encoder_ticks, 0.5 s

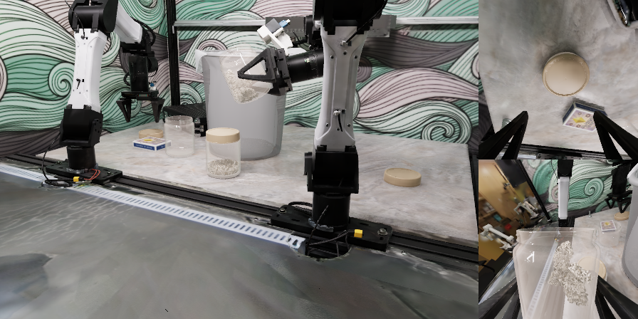R joints 21 79 58 -71 -77 -69, 141 -72 235, -36 91 -23, 89 26 -37, 85. L joints 19 112 86 -66 2 0, 341 412 70, -2 -3 -100, 30 -95 2, 92. Camera -626 -463 324, 84 45 -30, 47 -88 0
2291,2950,2711,1242,1171,1266,85,2260,3321,3027,1294,2065,2054,92

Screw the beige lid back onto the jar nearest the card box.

2291,2950,2711,1242,1171,1266,43,2251,3329,3046,1293,2043,2049,94
